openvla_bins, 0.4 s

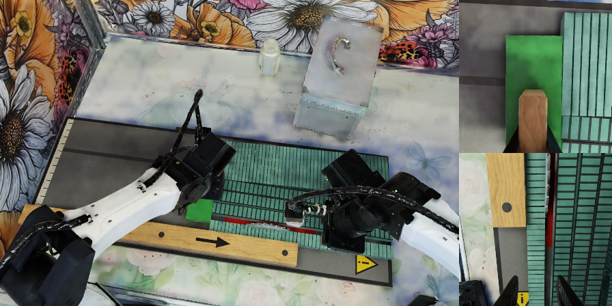R 192 158 770, -22 40 89, 16 -89 44, 37. L -60 64 883, 5 4 100, 99 9 -6, 20. Camera 896, -2 -45 -89

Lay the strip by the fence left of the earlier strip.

128 128 128 128 128 128 103 134 132 126 123 113 98 0
